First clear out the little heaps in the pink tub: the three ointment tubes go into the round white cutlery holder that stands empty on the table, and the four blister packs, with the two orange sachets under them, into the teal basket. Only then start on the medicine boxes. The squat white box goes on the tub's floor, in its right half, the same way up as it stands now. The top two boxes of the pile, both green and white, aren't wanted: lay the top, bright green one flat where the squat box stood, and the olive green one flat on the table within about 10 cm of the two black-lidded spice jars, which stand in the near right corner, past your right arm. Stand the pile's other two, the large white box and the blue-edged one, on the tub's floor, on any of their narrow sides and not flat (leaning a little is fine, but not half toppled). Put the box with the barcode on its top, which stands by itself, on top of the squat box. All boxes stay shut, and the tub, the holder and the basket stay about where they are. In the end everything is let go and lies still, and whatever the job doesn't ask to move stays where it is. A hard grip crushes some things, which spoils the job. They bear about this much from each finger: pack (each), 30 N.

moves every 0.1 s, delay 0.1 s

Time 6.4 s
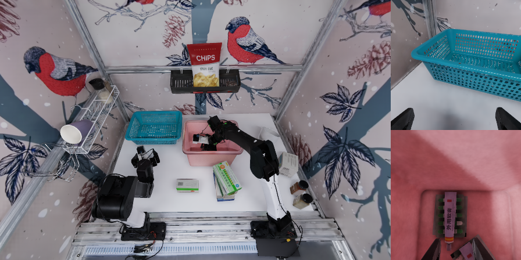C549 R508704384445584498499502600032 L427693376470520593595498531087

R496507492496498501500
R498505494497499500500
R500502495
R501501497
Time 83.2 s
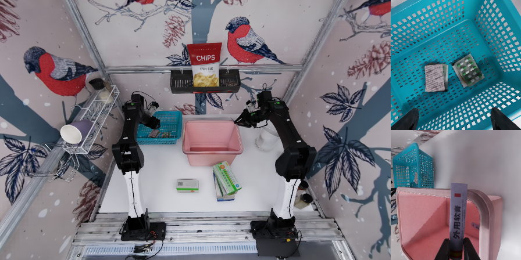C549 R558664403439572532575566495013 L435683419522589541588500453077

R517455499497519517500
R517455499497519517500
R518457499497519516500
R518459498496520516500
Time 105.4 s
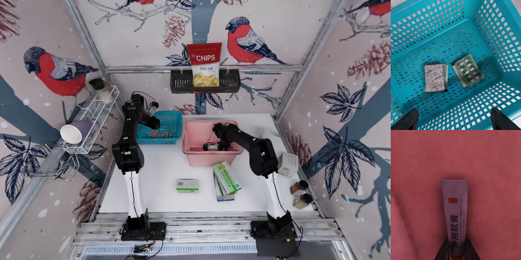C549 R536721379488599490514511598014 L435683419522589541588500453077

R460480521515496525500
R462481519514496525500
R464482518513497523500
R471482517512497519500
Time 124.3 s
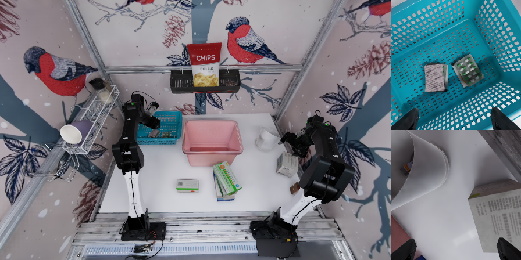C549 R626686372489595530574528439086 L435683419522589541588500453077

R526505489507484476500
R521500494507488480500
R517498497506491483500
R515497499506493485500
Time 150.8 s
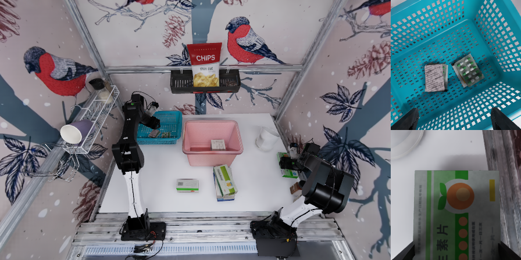C549 R636714365506589544599500486074 L435683419522589541588500453077

R498511501
R497511500
R497511499501498500500
R496511499
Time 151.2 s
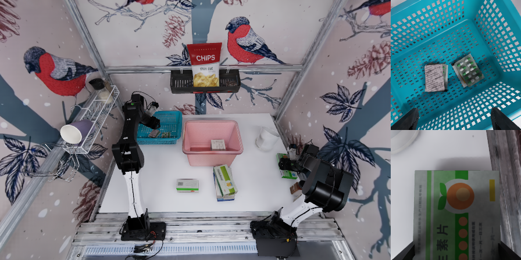C549 R636716365506589544599500487074 L435683419522589541588500453077

R497509499
R497506499
R497505500
R497504500
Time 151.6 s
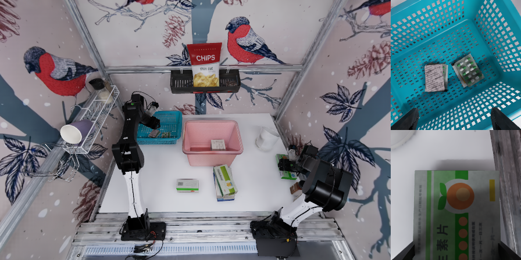C549 R635718364506590544599500487074 L435683419522589541588500453077

R497504500
R497504500
R498503500
R499501501
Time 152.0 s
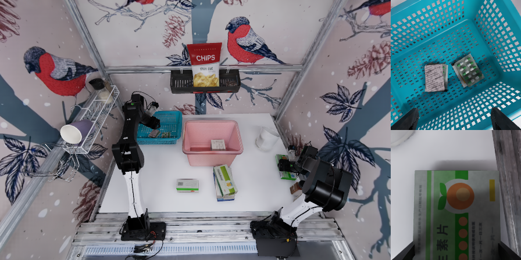C549 R635719364506589544599500487074 L435683419522589541588500453077

hold
hold
hold
hold
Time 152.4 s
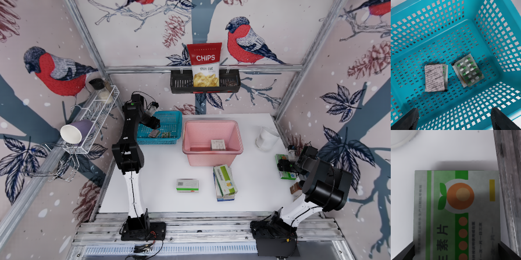C549 R635719365506589546599500488074 L435683419522589541588500453077

hold
R499501499499500501514
R500501499499500501512
R500501499499500500508
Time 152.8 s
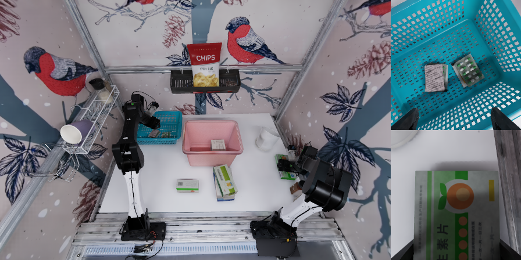C549 R635719365505589546599500489082 L435683419522589541588500453077

hold
R498492497498500501500
R497484495497500502500
R495473498500500500500
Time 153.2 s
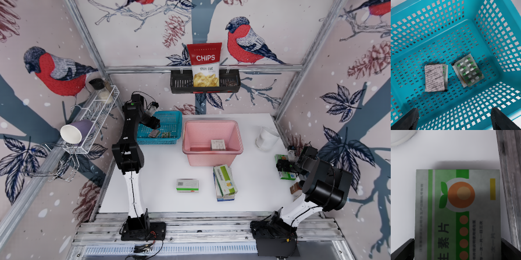C549 R634719364504590544599501489086 L435683419522589541588500453077

R494461502505500497500
R483459501508500496500
R473462499509500496500
R463472495507500497500
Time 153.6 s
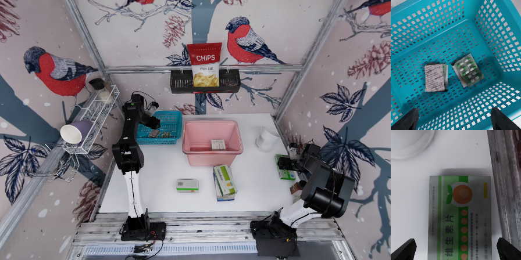C549 R632710364506587549599499490086 L435683419522589541588500453077

R461480491505501498500
R463482490504503498500
R465482490503503498500
R465482489503503498500
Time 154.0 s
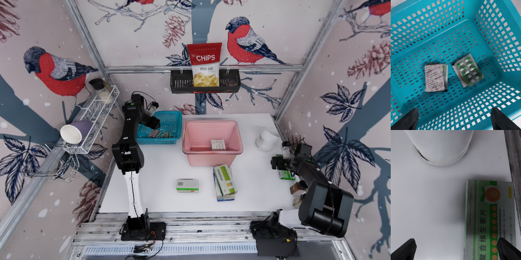C549 R618703363505584555600498494086 L435683419522589541588500453077

R467483488503504498500
R467485487503504498500
R468485487502504498500
R469484487502504499500
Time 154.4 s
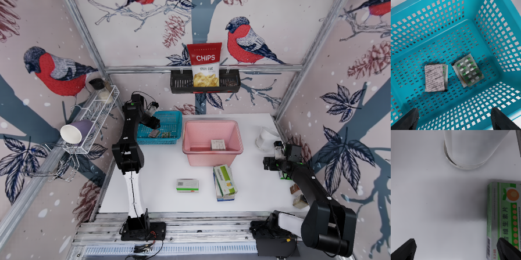C549 R605697361505581559600496497086 L435683419522589541588500453077

R470484487502505499500
R470484486502505499500
R471484486502505499500
R472482487502505499500
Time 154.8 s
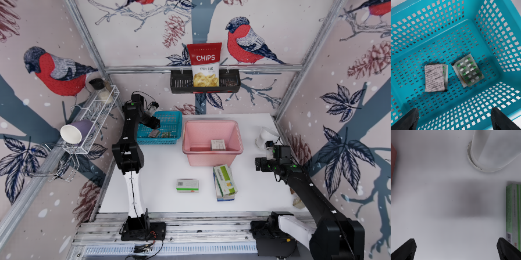C549 R591693358502580560600496501086 L435683419522589541588500453077

R473480489502505498500
R473476490503504499500
R473473491503504499500
R473475490503504499500
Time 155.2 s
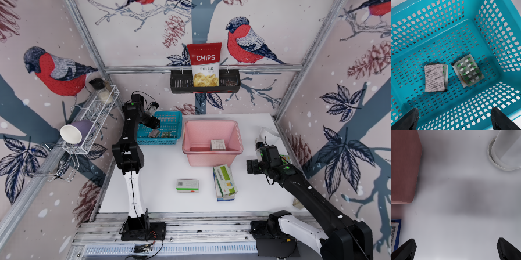C549 R578690354500580559600496506086 L435683419522589541588500453077

R472476490503504500500
R471481489501504500500
R471485489500504500500
R470488488499503500500
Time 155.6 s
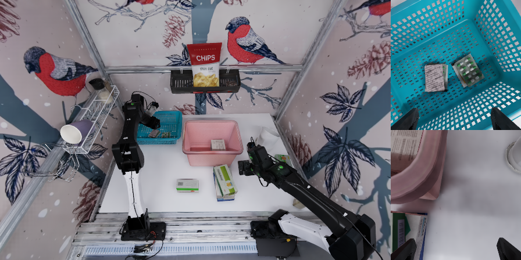C549 R565685350496581559599497511086 L435683419522589541588500453077

R470490488499503500500
R469493487499502500500
R468495486499501501500
R471498486499501501500
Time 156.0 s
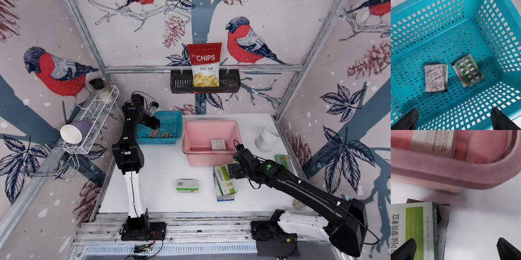C549 R552684345492584554599498517086 L435683419522589541588500453077

R476498488500501501500
R483497492501502500500
R487497495501502500500
R489496497502502501500
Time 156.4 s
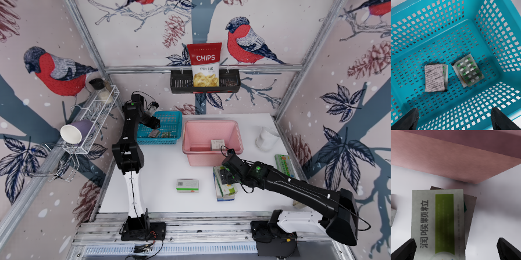C549 R542687340490586550598499522086 L435683419522589541588500453077

R491496497502501501500
R493495498
R493495500502501501500
R493496500502500501500
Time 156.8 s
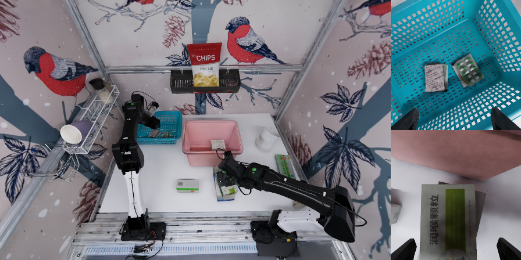C549 R540689338489587548597500523086 L435683419522589541588500453077

R492496500
R492494500502500502500
R492495500
R493496500502500502500
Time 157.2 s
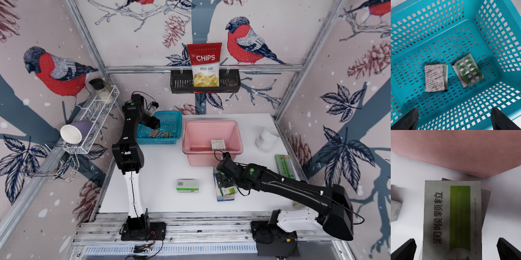C549 R538690337489588547597499524086 L435683419522589541588500453077

R493495501502500502500
R495494502502501502500
R496493502503501502500
R497492503503501502500
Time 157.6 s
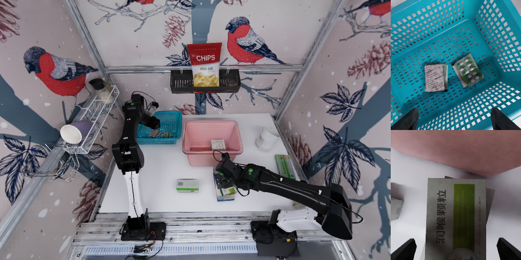C549 R537691336489588546597499525086 L435683419522589541588500453077

R497492503503501502500
R497492503503501502500
R497492503503501502500
R498493503503501502500
R499494503503501501500
R501496503
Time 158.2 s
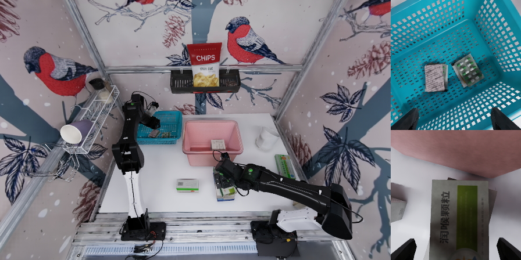C549 R536690336487588546597501525086 L435683419522589541588500453077

R501496502
R501497501
R501498501
hold
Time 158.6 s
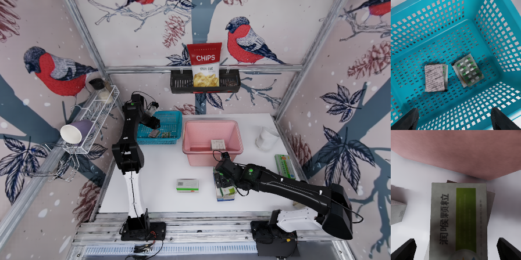C549 R536689337488587548597500525086 L435683419522589541588500453077

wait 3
R501504498495501499500
R502507496491501499500
R501513497491501499500
R501523497491501499500
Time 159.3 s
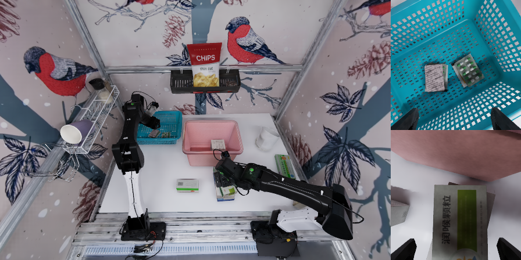C549 R536688337486587548597502524086 L435683419522589541588500453077

R502528496493500498500
R502530496494500498500
R502528495495500498500
R502525496495500498500
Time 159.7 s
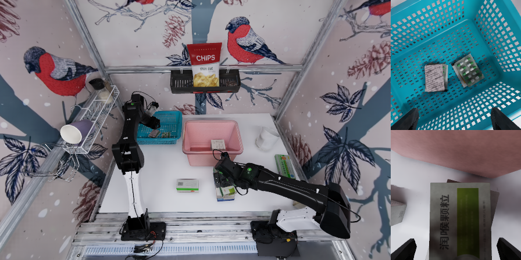C549 R536692337487588545597502524086 L435683419522589541588500453077

R502522496495500499500
R503521496495500498500
R504522495495500498500
R505523494495500497500
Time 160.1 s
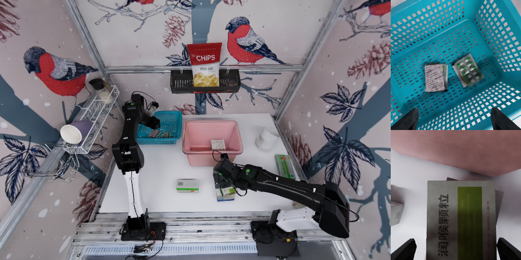C549 R536695337487588545597502524086 L435683419522589541588500453077

R505521494495500497500
R504518495495500497500
R504515495495500498500
R504514495495500498500
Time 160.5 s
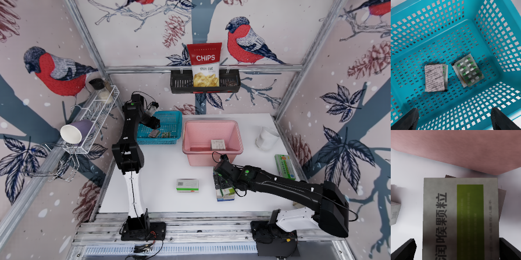C549 R536697337487589544597502524086 L435683419522589541588500453077

R504514495495500498500
R505514495495500497500
R504513495496500498500
R503508496497500498500
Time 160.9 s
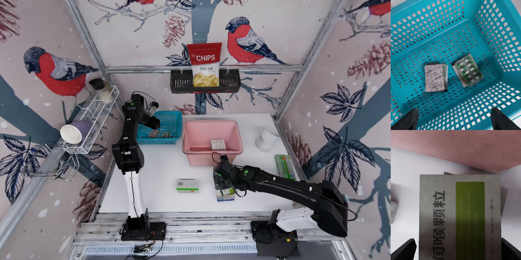C549 R537699337489590543597501524086 L435683419522589541588500453077

R501504498
hold
hold
hold
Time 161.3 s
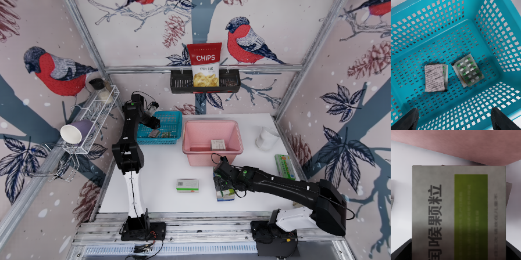C549 R537701336490591541597501524086 L435683419522589541588500453077

hold
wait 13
R500499500500500500495 L507497497505503499500
R501499500500500500495 L515494494510507497500
R501500500500500500492 L523491484512510495500
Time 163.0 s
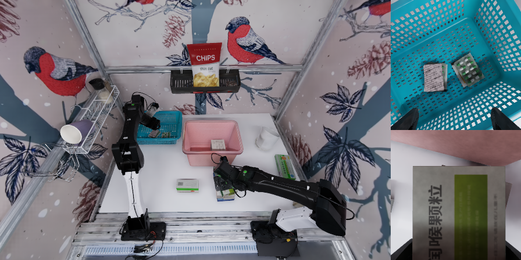C549 R537700336490591540597501524083 L436686417522589539588499452077

R501500500500500500492 L529477483517512495500
R500500500500500500492 L533471481518513495500
R499500500500500501492 L534474479517514494500
R499500500500500501492 L533480477516514494500
